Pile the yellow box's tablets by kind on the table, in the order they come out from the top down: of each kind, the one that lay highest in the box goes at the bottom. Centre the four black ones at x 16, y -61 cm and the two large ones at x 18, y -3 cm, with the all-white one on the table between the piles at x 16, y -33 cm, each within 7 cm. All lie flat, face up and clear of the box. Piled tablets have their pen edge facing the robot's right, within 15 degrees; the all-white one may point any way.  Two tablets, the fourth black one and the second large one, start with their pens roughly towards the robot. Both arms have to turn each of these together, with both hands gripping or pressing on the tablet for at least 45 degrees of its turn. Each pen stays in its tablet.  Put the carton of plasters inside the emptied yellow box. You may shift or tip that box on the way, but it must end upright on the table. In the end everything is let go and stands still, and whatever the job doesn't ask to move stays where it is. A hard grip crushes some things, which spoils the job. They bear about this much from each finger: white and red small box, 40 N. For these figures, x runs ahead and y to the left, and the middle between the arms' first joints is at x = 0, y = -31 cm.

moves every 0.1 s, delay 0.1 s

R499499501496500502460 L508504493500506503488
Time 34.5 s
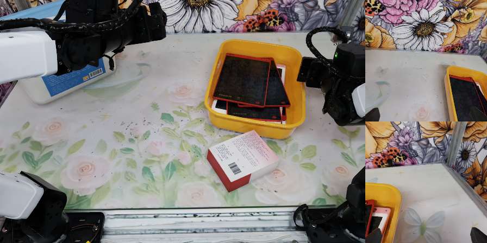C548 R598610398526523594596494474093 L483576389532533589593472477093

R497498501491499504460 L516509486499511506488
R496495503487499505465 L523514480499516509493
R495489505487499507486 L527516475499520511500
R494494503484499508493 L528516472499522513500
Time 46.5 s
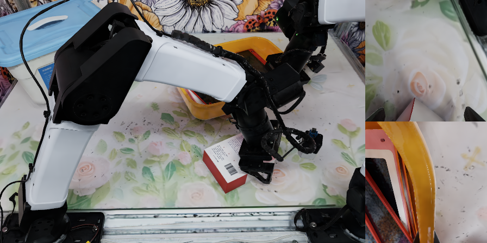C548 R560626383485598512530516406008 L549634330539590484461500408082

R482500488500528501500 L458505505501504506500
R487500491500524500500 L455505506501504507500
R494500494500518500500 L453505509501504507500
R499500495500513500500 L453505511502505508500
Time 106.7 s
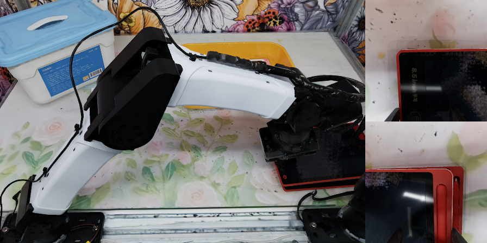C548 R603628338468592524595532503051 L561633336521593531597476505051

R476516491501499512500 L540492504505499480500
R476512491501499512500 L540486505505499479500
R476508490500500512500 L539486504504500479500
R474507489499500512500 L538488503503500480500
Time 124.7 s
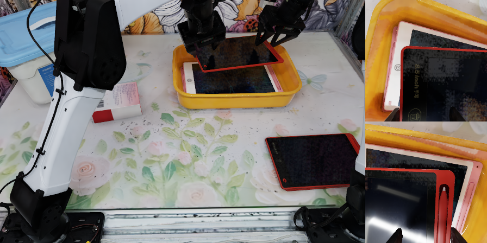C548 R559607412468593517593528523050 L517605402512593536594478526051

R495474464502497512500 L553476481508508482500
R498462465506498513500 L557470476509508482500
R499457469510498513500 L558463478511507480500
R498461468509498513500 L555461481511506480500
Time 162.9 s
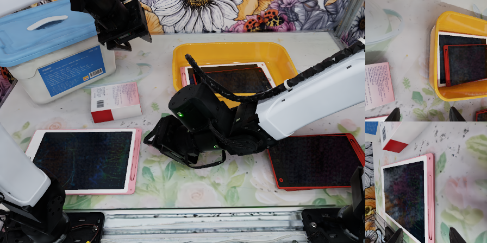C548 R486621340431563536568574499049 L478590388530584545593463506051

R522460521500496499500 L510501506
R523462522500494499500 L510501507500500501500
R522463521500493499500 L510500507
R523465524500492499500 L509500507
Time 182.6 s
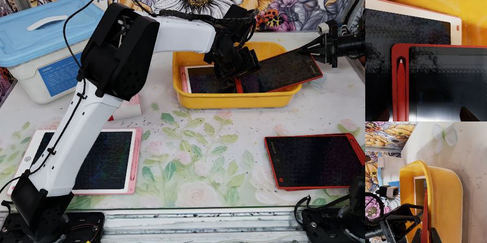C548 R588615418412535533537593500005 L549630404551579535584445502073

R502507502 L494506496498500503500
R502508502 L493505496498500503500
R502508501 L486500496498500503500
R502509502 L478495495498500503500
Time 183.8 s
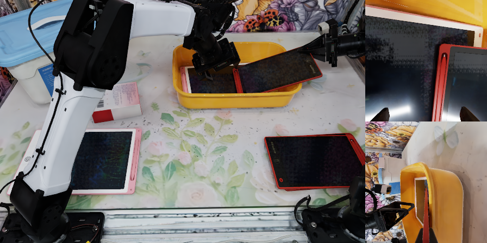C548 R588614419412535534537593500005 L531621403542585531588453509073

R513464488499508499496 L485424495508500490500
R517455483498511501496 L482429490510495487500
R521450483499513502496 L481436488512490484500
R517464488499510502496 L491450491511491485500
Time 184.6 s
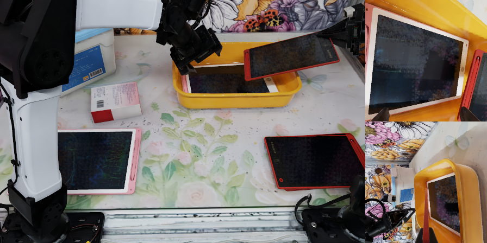C548 R595597410418532547532594492005 L517611396543579545579444523073

R503469494504510512496 L501442504519486479500
R498475500505508509496 L504446503517489481500
R494482505504507507496 L505451502516491483500
R491484507504507505496 L504455500514492485500
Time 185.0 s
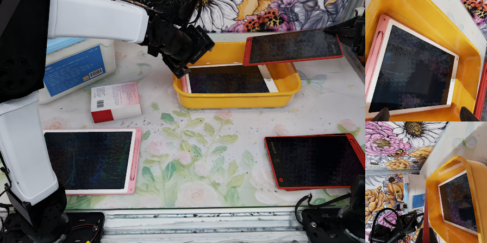C548 R595592408420525555523597490005 L514607396542570558570434528073

R485485510504507504496 L503456497514492485500
R481485512505508502496 L501454497514492485500
R476487517505512500496 L498453495515490483500
R474488520505515499496 L496452495516488482500
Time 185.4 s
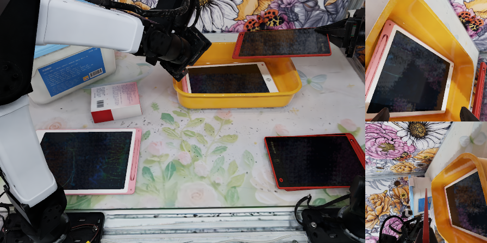C548 R587592409421521558518598488005 L511606395539564566563429532073

R471487523506518499496 L495452494517486481500
R471485526507520499496 L495451495518484480500
R478483525508520500496 L497452497517486481500
R480481525509521500496 L500453501517485480500
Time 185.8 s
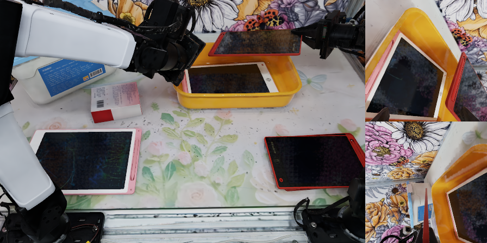C548 R573595413427524564518597484005 L507604392534556576552422534073

R480481525509523501496 L503455504517485480500
R482480523509522501496 L505458503516486481500
R479479522510522501496 L506461504516486481500
R480478523510523501496 L507466505515484481500
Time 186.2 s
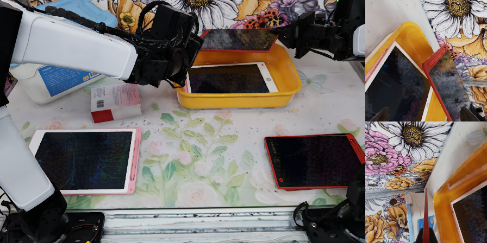C548 R561596417435525572517597482005 L507599394527544586539414532073

R484479522510522502496 L507472506514486482500
R482482522509523503496 L508476505513485483500
R483484524509524503496 L507475505513485482500
R485487524509523503496 L507474504513486483500
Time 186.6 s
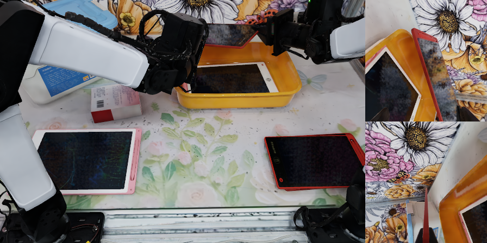C548 R549596420444524580517597483005 L508600396516535592526408530073

R483487526509523504496 L508471505514486482500
R486481527510524505496 L508468506514486481500
R487475527511523505496 L509466506514486481500
R495472523512519506496 L508466504512490483500
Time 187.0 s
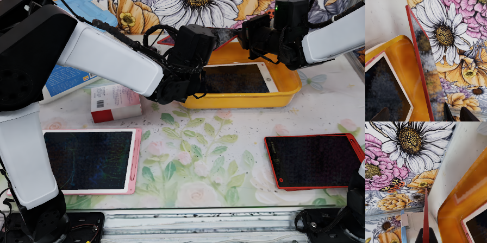C548 R537600423455527585518596479005 L509600397505528596515405527073

R500473521511518506496 L508468502511492485500
R502475519511517506496 L507470501510493486500
R501477519510516506496 L509473501510494487500
R498477516510514506496 L509474500509495488500
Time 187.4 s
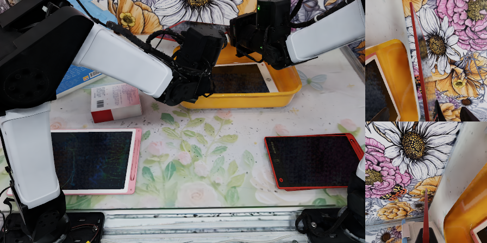C548 R534599426463525589517596480005 L509599399497522597506403522073

R500477514510513507496 L509475500509497489500
R502477514510512507496 L509474500508497489500
R503477514509512507496 L509474500508498489500
R502476514510512507496 L510475499507498489500
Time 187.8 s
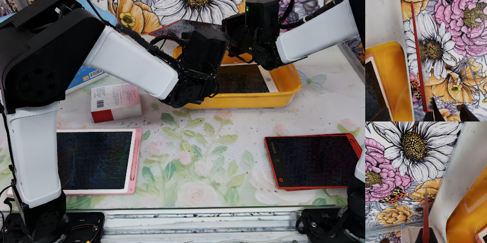C548 R531600428466525591516597480005 L509598400493519598502402519073

R501476513510511507496 L510476499507499490500
R504478511509510506496 L510477498507500491500
R507479510509509506496 L510477498506501492500
R509478510509509507496 L510477498506502492500
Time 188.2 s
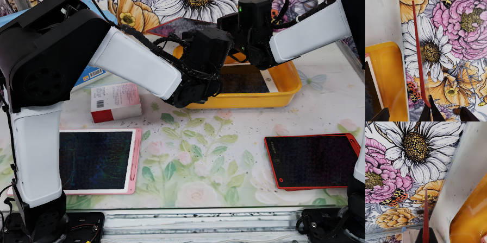C548 R528599428469524592516597480005 L509598400490517598500402518073

R509478510509508507496 L510477498505502492500
R508478510508508507496 L508480498505502493500
R508478509509507507496 L505484498503501495500
R507478508508506506496 L502488499502501497500
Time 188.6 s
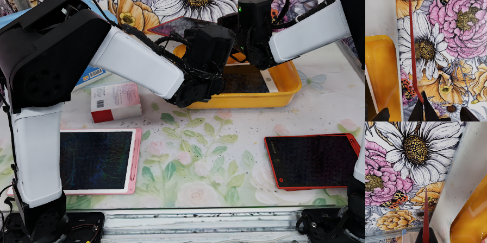C548 R529598429471523593514597481005 L512595399492515599495401514073

R505481506508505505496 L500491499
R503485504506503504496 L499492499
R502489503504502503496 L499493499
R500494501 L500495500
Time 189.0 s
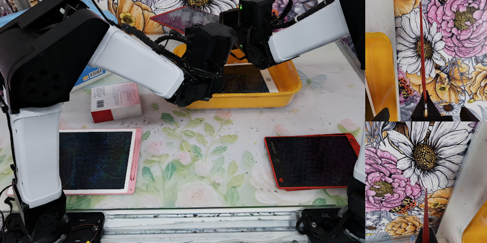C548 R531594431475516595509599486005 L512593399492514599493401513073

R500498500 L500499500
hold
L500502500
R499502499 L500502500
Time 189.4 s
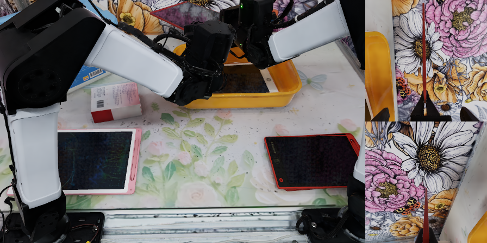C548 R531593431475515596508599487005 L512592399493513599493401513073

R499502499 L500502500
R500502500 L500502500
R499502500 L500502500
R499502499 L500502500
R499502500
R499502500
R499502500
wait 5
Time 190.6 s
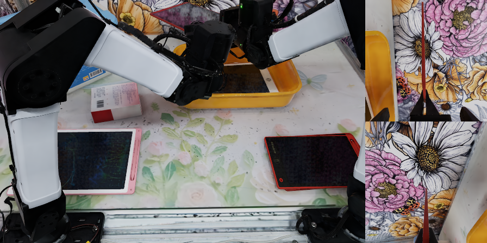C548 R531593431475515596509599486005 L512592399493513599493401513073

hold
L500503513
L500504526
L502504535
L501509537
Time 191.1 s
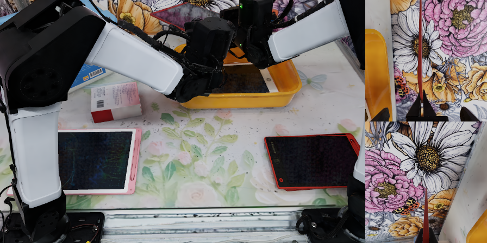C548 R531594431475515596509599486005 L512590404493512599491401512073

L502514531499501503500
L504514519498501503500
L504512517499501503500
L504510516
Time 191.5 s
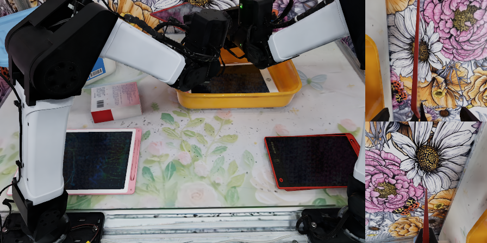C548 R531594431475515596509599486005 L512591411493513599491401512073

L502511518
L501512517
L501511516
L501510515
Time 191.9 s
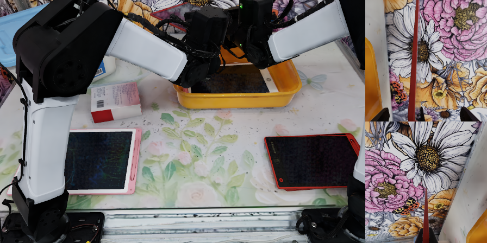C548 R531594431475515596509599486005 L512592414493513599492401512073

L501510515
L501512513
L501513510498500502500
L501513507498500502500
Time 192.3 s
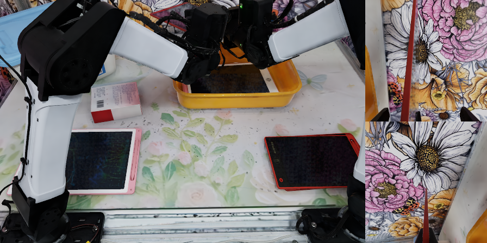C548 R531594431475515596509599486005 L513592417494512599491401512073

L500512506
L500511506
L500511506
L500510505
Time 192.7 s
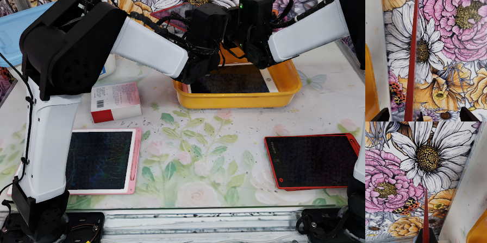C548 R531594431475515596509599486005 L513593418494513599492401513073

L499506503
L500502502
hold
hold
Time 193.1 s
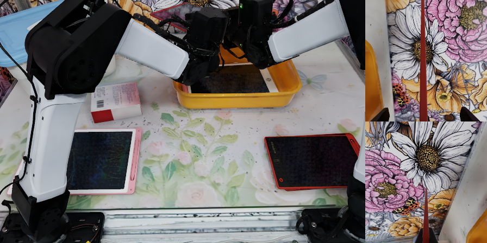C548 R531594431475515596509599486005 L513595418493514599493401513073

L500500500500500501460
L500500500500500501460
L500500500500500501460
L500500500500500500465
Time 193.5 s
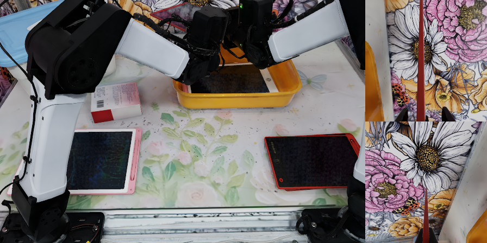C548 R531594431475515596509599486005 L513595418493514599493401513026

L500501500500500500475
hold
hold
hold
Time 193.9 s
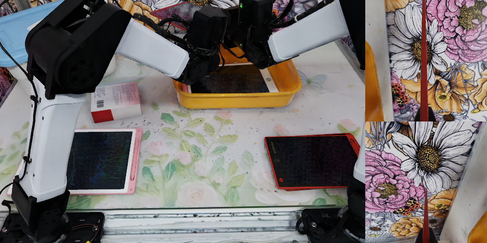C548 R531593431475515596508599487005 L513594419493514599492401513005

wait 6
R501501499
R505501498500501499496 L503501500500502501497
R508501498500503499496 L506500501500504501497
R521501495500510498496 L517500502500510501497
R533502491500516498496 L527501503500516501497
R546502487500522499496 L538500504500523501497
R554499485500526499496 L545497504500526501497
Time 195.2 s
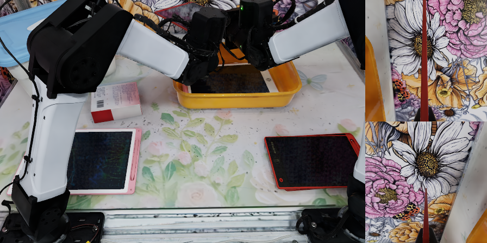C548 R536595430485516598507599485005 L517597420503515599493401515005

R557494484501528499496 L549492505501528501497
R557492483501529499496 L551490505502529501497
R556494481501529499496 L552492503501530502497
R555496479500529499496 L552494501501530502497
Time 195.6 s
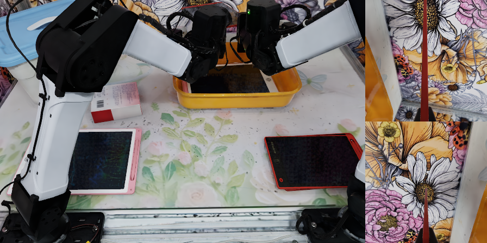C548 R551595428511515598503599485005 L530596422528514595496401516005

R554497477500529499496 L553495500501530502497
R553498476499529499496 L553496498500530501497
R549499476499527499496 L551497497500528501497
R542499476498524499496 L546499495499525501497
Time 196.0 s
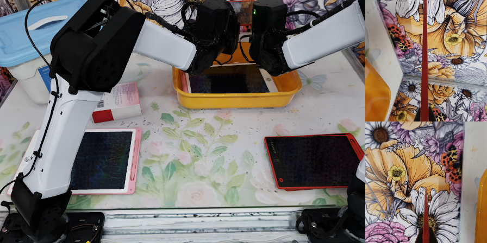C548 R566594424536514592500599486005 L544595424553513584500401515005

R536500477498521499496 L539499493499522502497
R525500481498515499496 L527500493499516502497
R520500483499512499496 L523500493499513502497
R519500484498511499496 L521500493499511501497
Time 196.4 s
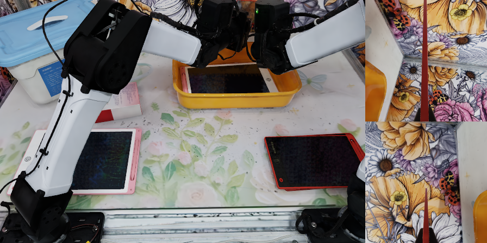C548 R573593421550514585497599486005 L552595425565513575503401515005

R519500485498511498496 L521500494499511501497
R517500485498510498496 L519500494498510501497
R516499486498509498496 L518500494499509501497
R514499487498508499496 L516500494499509501497
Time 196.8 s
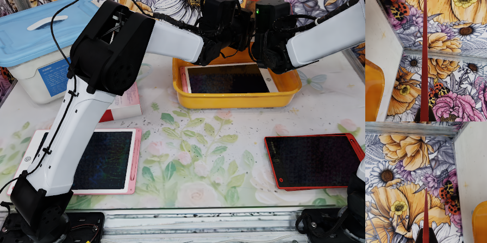C548 R577594419557513581496599487005 L556595425571513569504401515005

R514499487498508499496 L516500494498508501497
R513499487498507499496 L515499495498508501497
R511498489498506498496 L512499494498506501497
R507497490498504498496 L508499495498505500497
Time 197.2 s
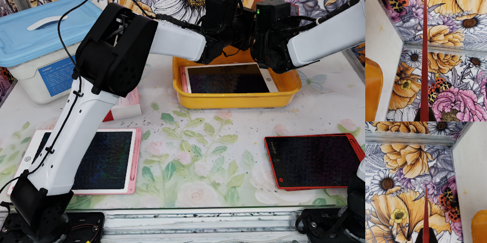C548 R580594418562513578495599487005 L559595425575514565506401514005

R505497491497503498496 L506499494498503500497
R505497491497503498496 L507499494498503500497
R505497491498503498496 L507499494498503500497
R505497492498503498496 L506498495498503500497
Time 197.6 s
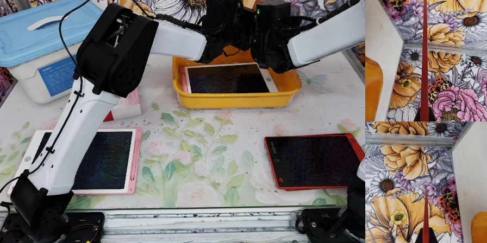C548 R580594418562514577495599487005 L559595424575514565506401515005

R504497493498502498496 L505498496
R503499494498501498496 L503501497
R501502496 L501503498
R500503498 L500504499
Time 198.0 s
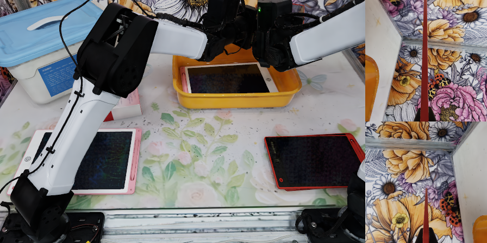C548 R582593416564513576495599487005 L561594423577514563505401515004

R500503498 L499504499
R499503499 L499503500
R499502500 L499503500
R499501500 L498502501
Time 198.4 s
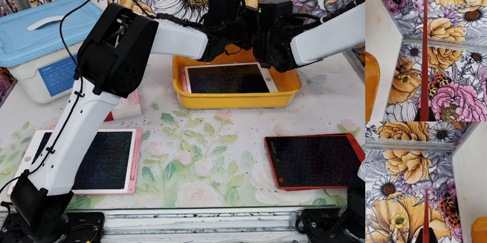C548 R582593416564514575496599486005 L561595423577514562506401516004

R498501501 L498501501
L498501501
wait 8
R499501501500500500540
R499501501500500500540
R500500501501500502540 L500498500
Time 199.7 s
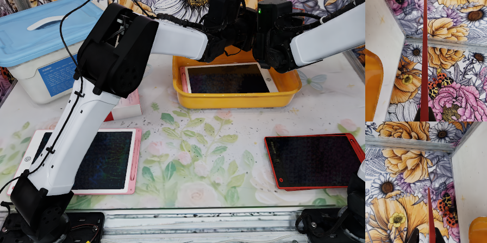C548 R580593416563514576500598483042 L560599422577519561510402518004

R504500501503502504518 L502486502503500496497
R504499501503502504510 L502484502503500495497
R504499501503502504500 L502482502503500494497
R504499501502502503500 L502482502503500494497
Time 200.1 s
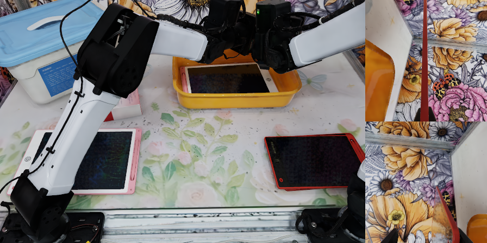C548 R580593416563514577498599484059 L560600422576521561512402519005

R503499500 L502483502503500494497
R502499500 L502484501503500495497
R501499498 L502488501502500496497
R500498496 L501491501
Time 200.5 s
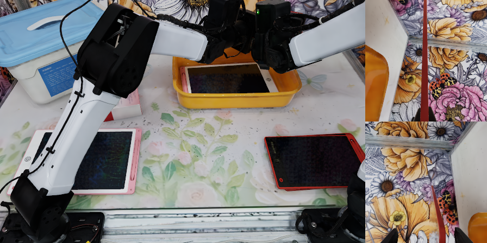C548 R580594416563514576496599485059 L561597423577517562508402516005

R494497484 L501494501
R489495472 L501497500
R488494460498499498500
R490496455496498496500
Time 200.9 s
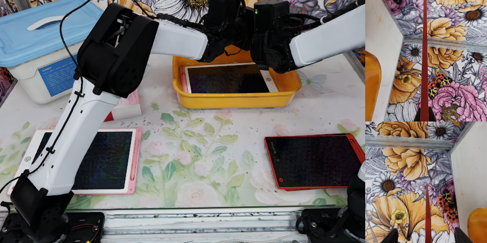C548 R577592411561514578495599486059 L561595423577514562506401515005

R503502459490495493500
R512506465485492490500
R517510470481488488500
R517512474478485486500
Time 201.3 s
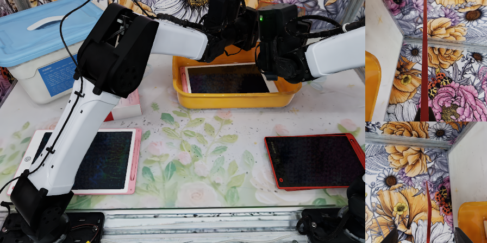C548 R578589399556517581500598479059 L561595423577514562506401515005

R518515476476483485500
R516518477475482484500
R514519476474480484500
R513521476473479484500
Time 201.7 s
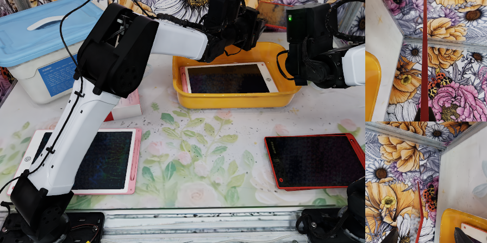C548 R585589392547526584514592463059 L561595423577514562506401515005

R513522476473479484500 L498502497499501501497
R512523475473479484500 L497502495499502501497
R511525474472478484500 L493503484499507501497
R511526473472478484500 L489504473499511501497
